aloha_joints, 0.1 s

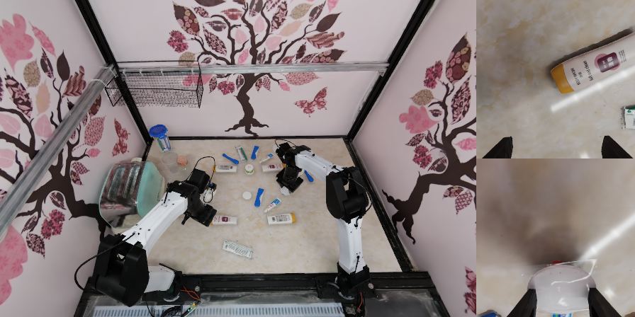R joints 21 125 98 -64 0 66, 389 -155 34, 0 0 -100, -72 -70 0, 42. L joints -21 78 56 -59 2 7, 233 209 99, 15 -8 -99, -48 -88 0, 73. Camera -127 63 881, 64 0 -77, -1 -100 -1
[-0.359, 1.356, 0.970, -1.023, 0.034, 0.130, 0.80, 0.364, 2.175, 1.712, -1.109, 0.000, 1.158, 0.46]

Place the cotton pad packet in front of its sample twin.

[-0.359, 1.356, 0.970, -1.023, 0.034, 0.130, 0.80, 0.365, 2.206, 1.687, -1.058, -0.005, 1.146, 0.30]
